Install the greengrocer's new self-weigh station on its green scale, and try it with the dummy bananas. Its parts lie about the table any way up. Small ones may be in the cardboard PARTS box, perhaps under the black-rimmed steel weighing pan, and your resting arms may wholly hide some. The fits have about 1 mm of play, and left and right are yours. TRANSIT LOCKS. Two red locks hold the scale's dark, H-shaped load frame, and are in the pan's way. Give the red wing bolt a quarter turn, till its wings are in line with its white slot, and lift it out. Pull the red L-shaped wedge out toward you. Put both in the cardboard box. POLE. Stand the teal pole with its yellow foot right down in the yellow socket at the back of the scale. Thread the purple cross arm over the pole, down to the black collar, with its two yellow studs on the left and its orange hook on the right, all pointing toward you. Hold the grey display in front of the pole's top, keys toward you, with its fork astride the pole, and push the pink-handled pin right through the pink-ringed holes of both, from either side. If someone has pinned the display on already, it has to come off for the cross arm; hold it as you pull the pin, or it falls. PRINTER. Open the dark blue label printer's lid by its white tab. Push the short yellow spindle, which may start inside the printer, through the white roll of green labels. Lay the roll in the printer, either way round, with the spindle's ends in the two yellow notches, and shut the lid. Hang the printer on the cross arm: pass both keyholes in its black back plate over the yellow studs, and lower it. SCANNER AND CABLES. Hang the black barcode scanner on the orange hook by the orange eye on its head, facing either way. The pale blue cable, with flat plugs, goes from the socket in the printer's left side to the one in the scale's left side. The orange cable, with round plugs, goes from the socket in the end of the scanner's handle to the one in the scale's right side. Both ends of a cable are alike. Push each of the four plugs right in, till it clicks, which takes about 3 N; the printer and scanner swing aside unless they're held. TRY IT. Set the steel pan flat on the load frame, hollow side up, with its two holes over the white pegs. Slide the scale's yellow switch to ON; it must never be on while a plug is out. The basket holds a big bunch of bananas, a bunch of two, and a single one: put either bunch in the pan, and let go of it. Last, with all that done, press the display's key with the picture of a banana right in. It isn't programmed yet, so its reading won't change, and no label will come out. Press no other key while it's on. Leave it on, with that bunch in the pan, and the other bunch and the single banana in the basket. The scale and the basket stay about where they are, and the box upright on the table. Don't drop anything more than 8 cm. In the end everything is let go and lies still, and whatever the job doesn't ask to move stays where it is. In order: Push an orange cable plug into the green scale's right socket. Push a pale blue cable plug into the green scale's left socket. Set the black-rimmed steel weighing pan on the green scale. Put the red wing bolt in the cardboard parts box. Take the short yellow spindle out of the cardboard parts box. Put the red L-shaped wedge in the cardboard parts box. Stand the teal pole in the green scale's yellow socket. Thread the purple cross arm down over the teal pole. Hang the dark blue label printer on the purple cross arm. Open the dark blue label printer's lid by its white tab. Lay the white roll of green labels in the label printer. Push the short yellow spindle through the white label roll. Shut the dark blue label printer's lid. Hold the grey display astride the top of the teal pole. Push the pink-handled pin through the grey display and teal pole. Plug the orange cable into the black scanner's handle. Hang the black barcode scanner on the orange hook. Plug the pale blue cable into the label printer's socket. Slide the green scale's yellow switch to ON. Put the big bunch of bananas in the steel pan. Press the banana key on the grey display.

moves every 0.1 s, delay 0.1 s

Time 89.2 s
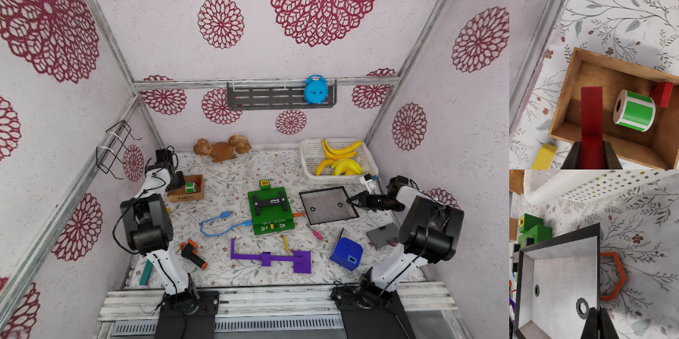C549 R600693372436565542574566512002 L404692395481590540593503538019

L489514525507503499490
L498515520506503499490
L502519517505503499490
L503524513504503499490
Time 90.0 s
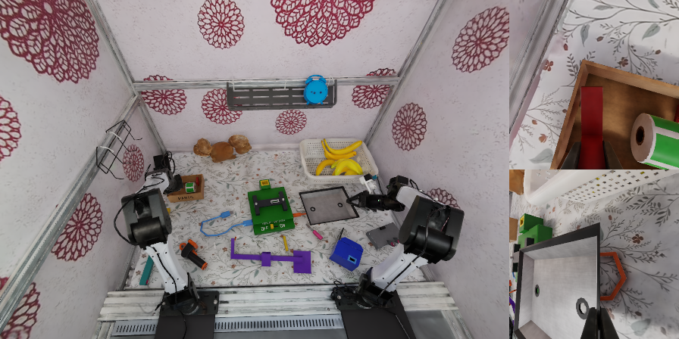C549 R600693372436565542574566512002 L401702399481588543593502537019

L502512510503502499490
L503515509503502499490
L503517508
L503518508
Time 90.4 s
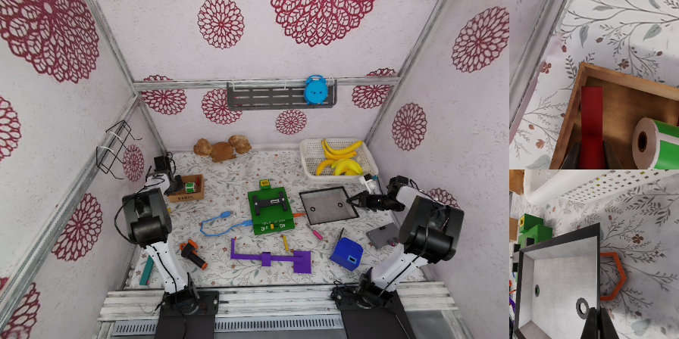C549 R600693372436565542574566512002 L401704400481588544593502536019

L502513509
L503510508
L503507508
L503507508
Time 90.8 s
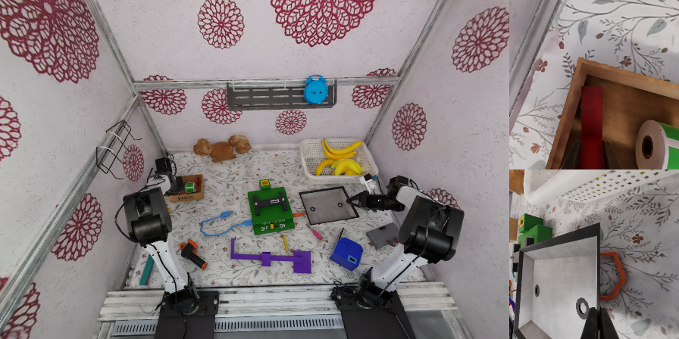C549 R600693372436565542574566512002 L401706400481588544593502536019

L503506507
L503507507
L503506506
L503504504
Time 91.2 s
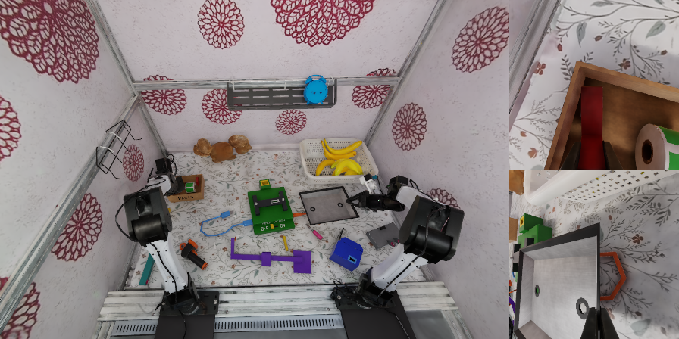C549 R600693372436565542574566512002 L401707401482587545593501536019

L502501503
L501499502
hold
hold
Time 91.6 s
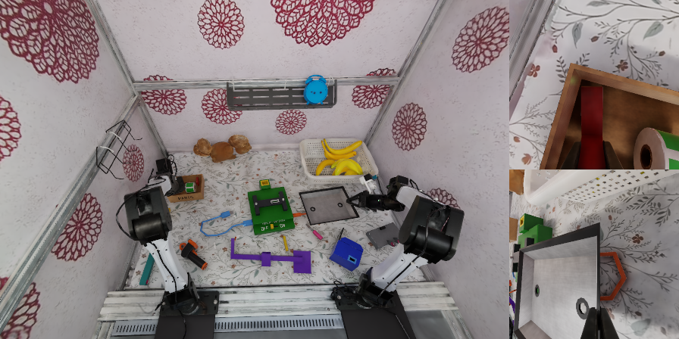C549 R600693372436565542574566512002 L402707402483587546594500535019

hold
R480491503 L501500500499500500514
R460482506 L501500500499500500510
R444474509 L500482499500499500508
R442468511 L499464498
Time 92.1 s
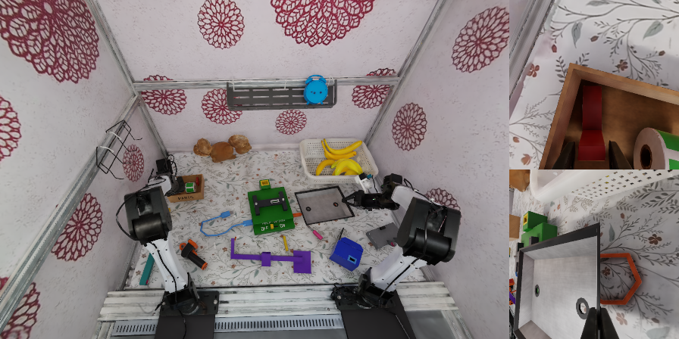C549 R589690372434565538573566514002 L402707401483587546594500535029

R446471515502505500498 L497455490501493498500
R449477517501507500498 L496449483502488497500
R448486518501508499498 L496457466503479495500
R448489520502508499498 L494468455503472493500
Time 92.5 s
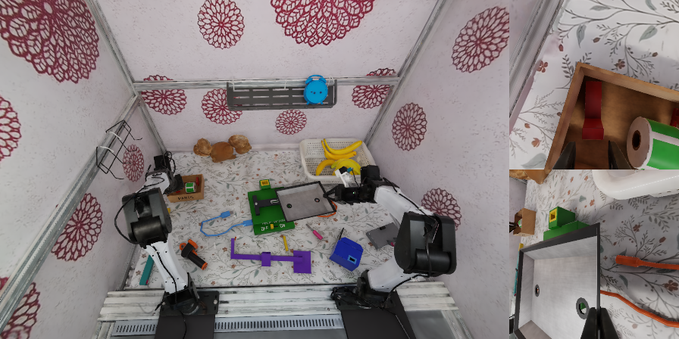C549 R568683373433565536573567515002 L402698399483588545591497541029

R447494523504509499498 L492484442502465491500
R447495526506509499498 L489495435500461490500
R453498528507509500498 L488499434501458490500
R459502530507509500498 L488497436502457490500
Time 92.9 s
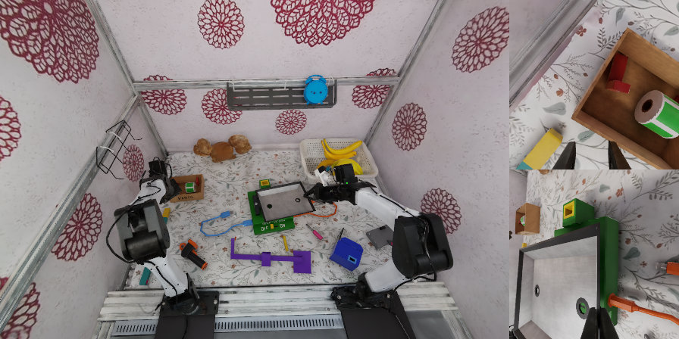C549 R547684373433566533573567514002 L401697381478590538573489567029

R472506530507509500498 L489495437502456491500
R481505530508509500498 L489495437502456491500
R491503529510508501498 L490498435502456491500
R497503527511507501498 L491500432501456490500
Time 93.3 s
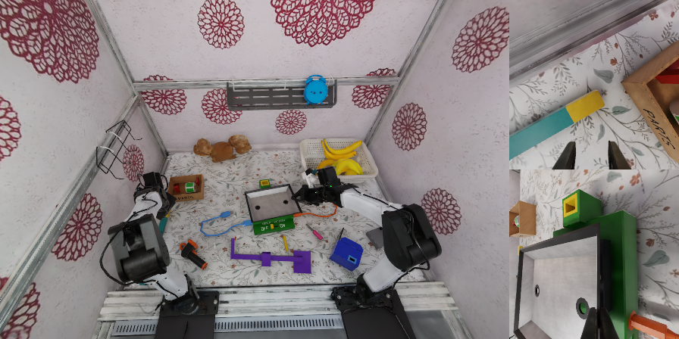C549 R539690375435568533574566509002 L398698363474592530540481590029

R500501524511505501498 L492501433501457490500
R500498521510505500498 L493501435500457490500
R500493520510504500498 L494502439500458490500
R500491519510504500498 L496503443499458490500
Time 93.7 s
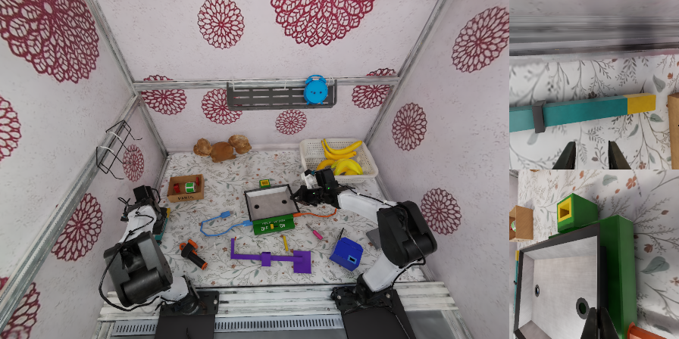C549 R539692376435568535574566509002 L396699347473594523504478597029

R500492518510503500498 L498504449499458489500
R500492518510503500498 L499505453499459489500
R499492516509503501498 L500505456499459488500
R499493513507502501498 L502505457499459488500
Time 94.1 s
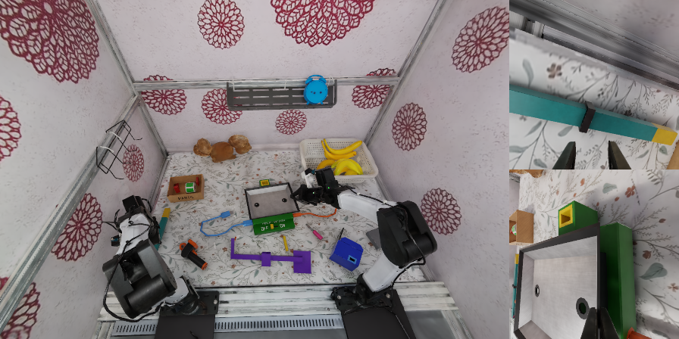C549 R540691379436567539575566510002 L392700333476596513459478589029

R499495509505501501498 L504504457500459487500
R499496506504500501498 L505504457500459487500
R499497504 L506504458500459487500
R499498502 L507504459500460487500
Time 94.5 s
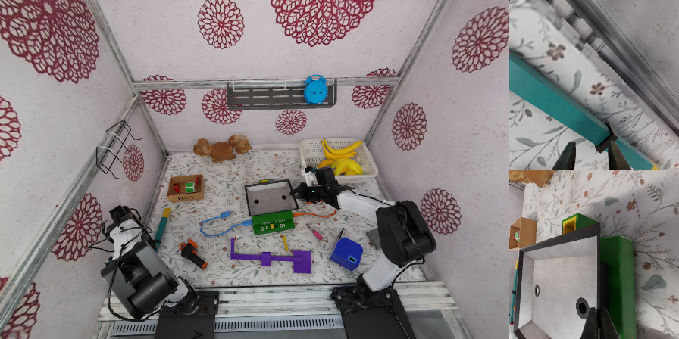C549 R540690381436564543574566512002 L390702322483598506425483564029

L509505460499460486500
L509505460499461486500
L510505460499461485500
L511506461499461485500
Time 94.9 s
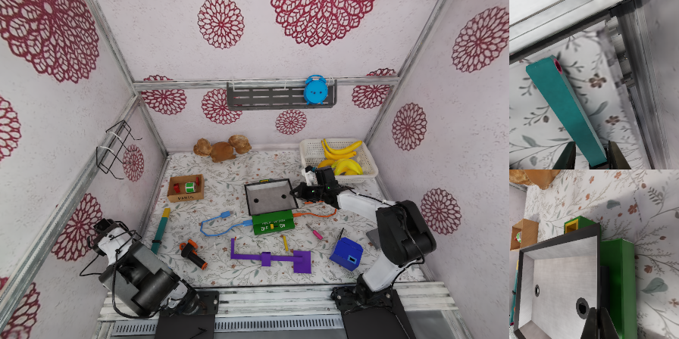C549 R539690381436564543574566513002 L388703311490599504405489530029

L514505471499472487500
L516503483498484490500
L517502491498493492500
L516501492497495493500
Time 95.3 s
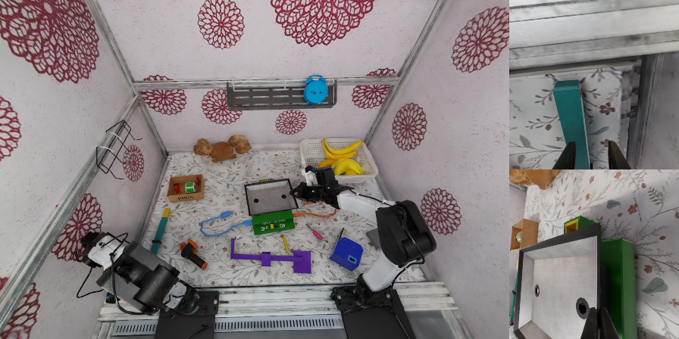C549 R539690381436564543574566513002 L388704306495600504401495509029

L515501491497496494500
L515501491497497494500
L513501492497498495500
L510500494498499496500
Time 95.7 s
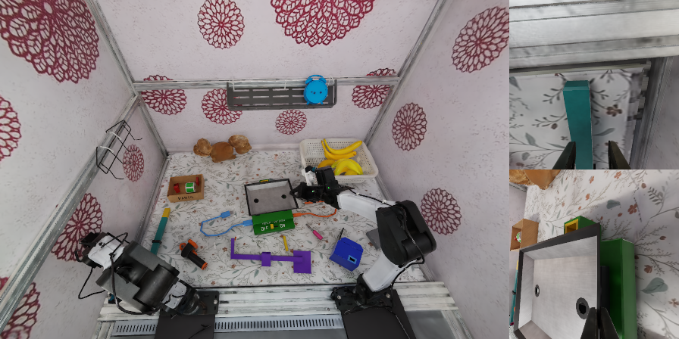C549 R539690381436564543574566513002 L390705305499600503400499507029

L506499496
L502499498
hold
hold
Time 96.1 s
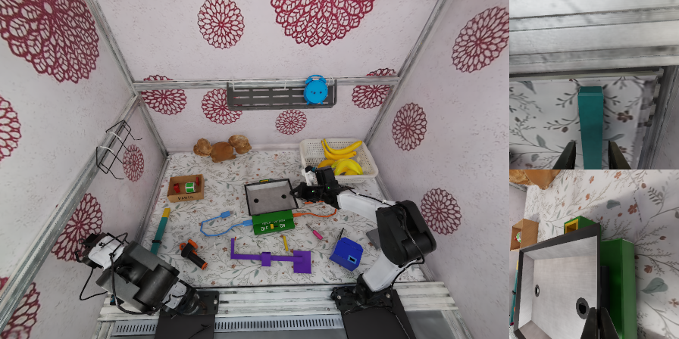C549 R539690381436564543574566513002 L392705304502600501400502506029

hold
hold
hold
hold
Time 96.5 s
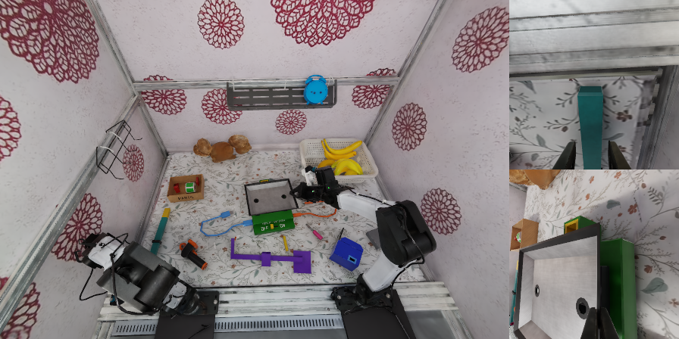C549 R539690381436564543574566513002 L392704304501600502400501506029

hold
R500502499 L500509501500500501522
R499504499 L500516501500500501522
R499505499 L499519502500499501512
R499505499 L495513504
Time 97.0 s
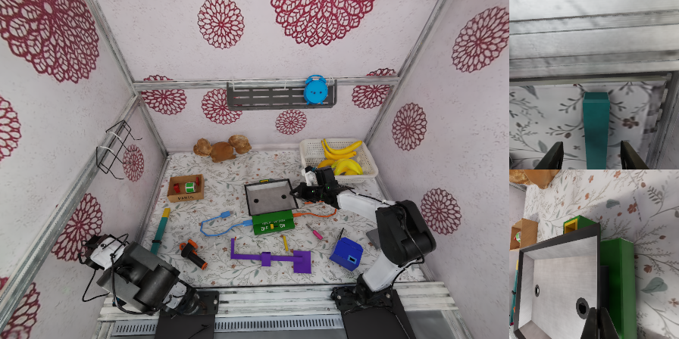C549 R539690381436564543574566512002 L394707303502600501400502506050

R499503499 L493512505
L495512504
L497514504
L497513504
